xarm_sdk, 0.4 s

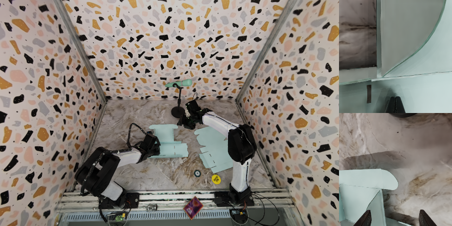R 418 -49 100, 30 41 -86, -8 -89 -45, 55. L 285 125 16, 49 -30 -82, 1 -94 35, 0. Camera -129 63 868, 65 -3 -76, -2 -100 2
right.set_servo_cartesian([418.4, -49.1, 99.8, -152.5, -13.8, -12.1])
right.set_gripper_position(502)
left.set_servo_cartesian([284.7, 125.4, 16.3, 156.9, -27.4, 11.6])
left.set_gripper_position(0)

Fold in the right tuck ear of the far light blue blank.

right.set_servo_cartesian([428.9, -39.0, 89.3, -137.5, -18.3, -14.6])
right.set_gripper_position(512)
left.set_servo_cartesian([276.0, 126.7, 6.7, 157.5, -24.9, 10.7])
